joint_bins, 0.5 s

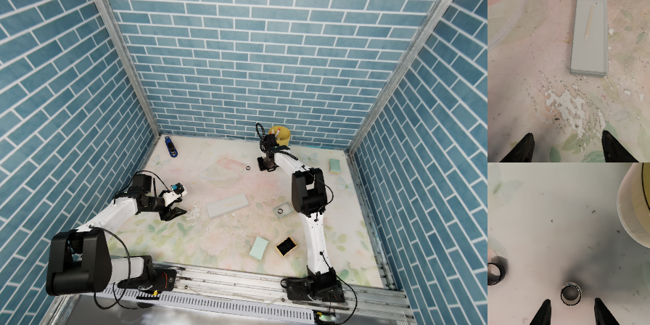R joints 17 137 113 -39 0 -1, 543 -128 34, 43 14 -89, 31 -95 0, 38. L joints 7 73 38 -33 41 58, 260 227 89, 34 -61 -71, -86 -51 2, 60. Camera -122 -42 861, 64 2 -77, 5 -100 2

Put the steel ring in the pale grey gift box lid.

129 131 128 131 128 128 105 128 128 128 128 128 128 163
